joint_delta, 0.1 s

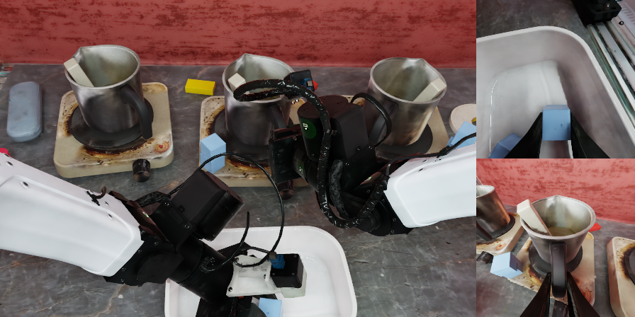R joints 40 101 46 29 18 10, 395 -50 121, 86 29 -41, 32 -95 0, 17. L joints -50 98 38 3 33 40, 151 -21 30, -13 -70 -70, -98 19 0, 29. Camera -85 29 599, 67 -2 -74, 0 -100 2

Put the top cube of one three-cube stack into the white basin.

R500500500500500500483 L500500500500500500513
